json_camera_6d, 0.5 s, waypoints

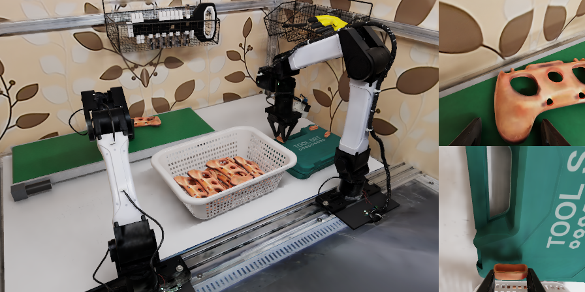R 201 -34 1108, 2 87 50, 58 39 -71, 30. L -342 -63 1222, 1 -9 100, 100 -1 -1, 56. Camera 634, -1 -85 -52
{"right": {"position": [0.201, -0.034, 1.108], "rotation": [0.815, -0.303, 0.493, 0.579, 0.394, -0.714], "gripper": 0.030}, "left": {"position": [-0.342, -0.063, 1.222], "rotation": [-0.014, -0.995, -0.094, 1.000, -0.013, -0.010], "gripper": 0.056}}

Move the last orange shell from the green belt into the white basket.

{"right": {"position": [0.215, -0.050, 1.097], "rotation": [0.478, -0.460, 0.748, 0.878, 0.241, -0.413], "gripper": 0.000}, "left": {"position": [-0.342, -0.064, 1.222], "rotation": [-0.013, -0.995, -0.097, 1.000, -0.012, -0.010], "gripper": 0.056}}
